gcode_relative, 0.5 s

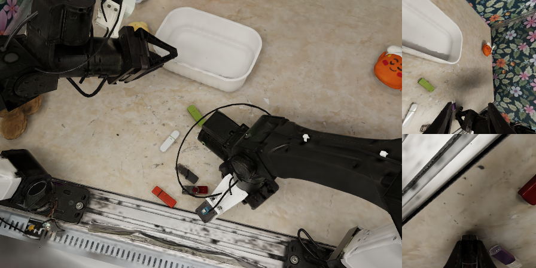R 112 -100 20, -1 -2 -100, 62 78 -2, 16. L 252 94 228, 54 -69 -49, -4 -60 80, 42. Camera -90 -55 733, 39 9 -92, 24 -97 0

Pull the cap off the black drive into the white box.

T1 G91 G1 X61.5 Y18.0 Z40.6 A3.7 B8.0 C-47.0 S0.0
T2 G91 G1 X0.0 Y0.0 Z0.0 A0.0 B0.0 C0.0 S41.8
